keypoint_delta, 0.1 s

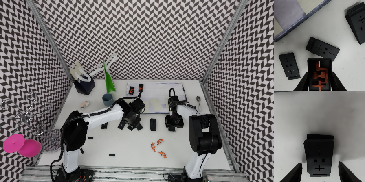R 220 860 404, 0 100 -1, 100 -1 -3, 61. L -35 810 406, 13 97 19, 83 0 -56, 38. Camera 881, -1 77 64, 100 2 0

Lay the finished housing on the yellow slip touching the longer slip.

R500500500495500500504500500 L495495529493500515494499500
